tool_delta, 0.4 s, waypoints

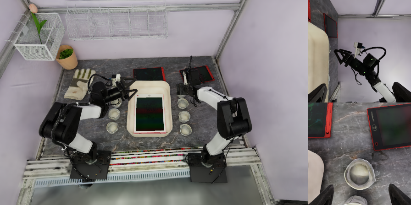R 208 820 577, -7 79 61, 99 0 11, 84. L -88 704 506, 88 1 48, 1 -100 2, 91. Camera 916, 2 87 50, 100 -2 0

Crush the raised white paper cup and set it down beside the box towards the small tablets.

R496498498501498499501 L500500500500500500501
